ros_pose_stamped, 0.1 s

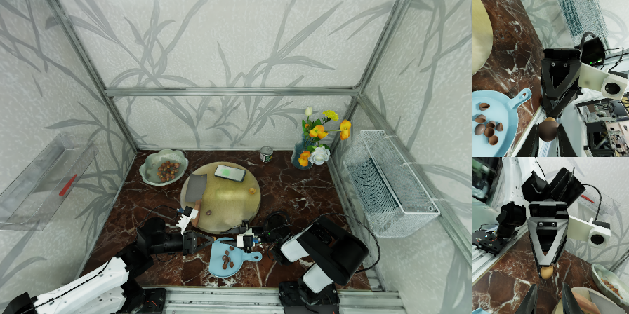R 150 -14 184, -5 100 5, 88 2 48, 27. L 142 33 187, 12 -96 -23, -46 -26 85, 18. Camera -112 -62 888, 67 -1 -75, -3 -100 -2
right_pose: {position: {x: 0.1501, y: -0.0144, z: 0.1836}, orientation: {x: -0.337, y: -0.603, z: -0.614, w: 0.382}}
right_gripper: {position: 0.0272}
left_pose: {position: {x: 0.1416, y: 0.0332, z: 0.1869}, orientation: {x: 0.771, y: -0.149, z: 0.192, w: 0.588}}
left_gripper: {position: 0.0179}

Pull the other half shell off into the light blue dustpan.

right_gripper: {position: 0.0275}
left_pose: {position: {x: 0.1441, y: 0.0239, z: 0.1920}, orientation: {x: 0.765, y: -0.152, z: 0.206, w: 0.590}}
left_gripper: {position: 0.0050}
